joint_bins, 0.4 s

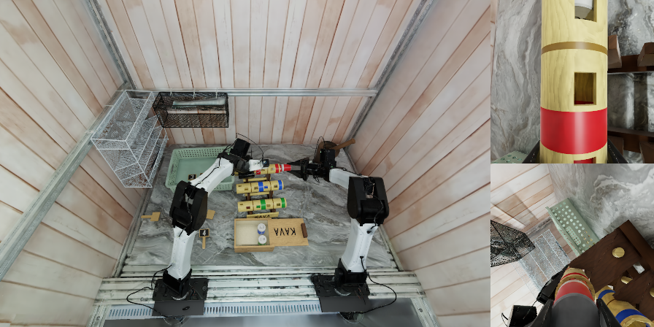R joints -1 120 78 0 -63 83, 488 -167 130, 36 88 -30, -59 -4 -81, 34. L joints -27 124 106 -37 12 60, 475 18 129, 40 -44 -81, -91 -7 -41, 46. Camera -118 62 904, 63 -1 -77, -2 -100 0

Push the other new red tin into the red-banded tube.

132 128 129 130 129 129 63 128 128 128 128 128 128 93
